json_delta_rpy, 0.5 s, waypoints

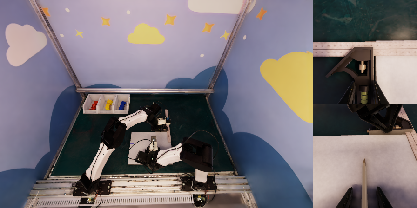R 218 -44 25, 79 -4 -62, -6 -100 -1, 34. L 363 -100 31, -1 -49 -87, -100 3 -1, 28. Camera -156 -26 891, 67 -5 -74, -4 -100 3

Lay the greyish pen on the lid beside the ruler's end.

{"right": {"position": {"x": -1.8, "y": -0.6, "z": -4.8}, "rotation": {"roll": -0.8, "pitch": 1.1, "yaw": 0.7}}, "left": {"position": {"x": -3.6, "y": 1.1, "z": -1.9}, "rotation": {"roll": 1.1, "pitch": 0.0, "yaw": -0.4}, "grip": 0.00}}
